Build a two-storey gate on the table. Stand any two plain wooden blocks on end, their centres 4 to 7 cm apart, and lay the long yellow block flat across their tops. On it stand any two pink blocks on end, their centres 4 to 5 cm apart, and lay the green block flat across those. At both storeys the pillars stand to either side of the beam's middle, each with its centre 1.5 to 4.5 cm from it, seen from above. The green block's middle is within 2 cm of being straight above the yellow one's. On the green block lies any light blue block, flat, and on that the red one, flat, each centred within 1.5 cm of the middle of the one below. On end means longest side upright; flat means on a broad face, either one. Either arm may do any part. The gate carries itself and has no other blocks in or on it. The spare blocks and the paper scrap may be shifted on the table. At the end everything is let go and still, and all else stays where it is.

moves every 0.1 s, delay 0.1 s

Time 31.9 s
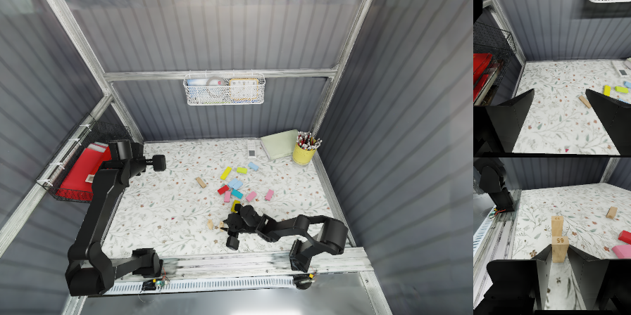C551 R477707319415550518521499598021 L403646370496561579600502504086

hold
R500500499500500501520
R500500500500500501520
R500501500500500500511
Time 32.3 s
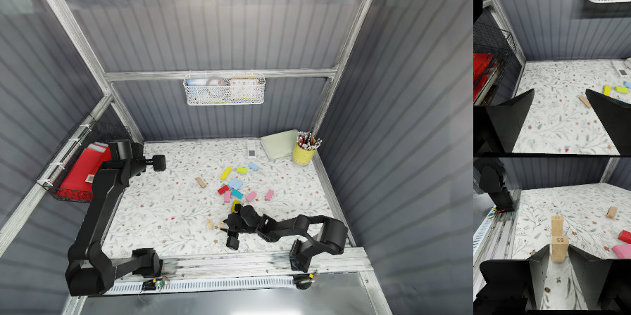C551 R477708319415550518521499598043 L403646370496561579600502504086

hold
hold
hold
hold
